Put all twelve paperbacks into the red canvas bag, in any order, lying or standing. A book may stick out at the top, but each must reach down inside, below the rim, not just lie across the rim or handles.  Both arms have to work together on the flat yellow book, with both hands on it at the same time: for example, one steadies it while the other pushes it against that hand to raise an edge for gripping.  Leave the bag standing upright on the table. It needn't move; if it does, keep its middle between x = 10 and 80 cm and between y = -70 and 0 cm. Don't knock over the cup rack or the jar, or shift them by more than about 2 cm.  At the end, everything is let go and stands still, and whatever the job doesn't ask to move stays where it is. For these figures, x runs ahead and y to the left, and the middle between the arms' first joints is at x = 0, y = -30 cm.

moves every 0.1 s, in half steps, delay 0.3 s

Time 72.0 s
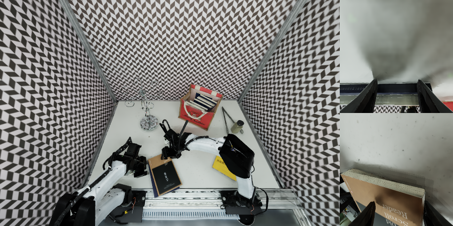C551 R490695315454588485584548523062 L461699301536593509478499598054

R462494489501496505500 L499504497
R461488488502496508500 L499504497
R456474488498496520500 L499504497
R452460487498494531500 L499504497
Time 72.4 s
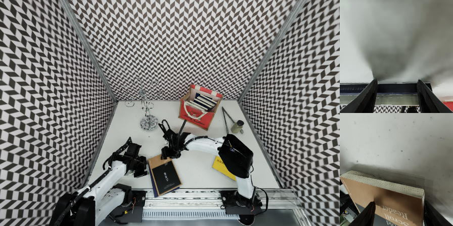C551 R490695315456589486586546522062 L461699301536593509478499598054

R450436486494494545500 L499504497
R446414484490492559500 L499504497
R444392485487492569500 L499504497
R444374485487492576500 L499504497
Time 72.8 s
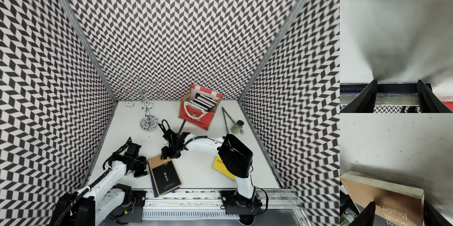C551 R490695315455588485586547521062 L461699301536593509478499598054

R442360484487492576500 L499504497
R440348483489490577500 L499504497
R434348481494490569500 L498504496
R429352478497488563500 L498504496
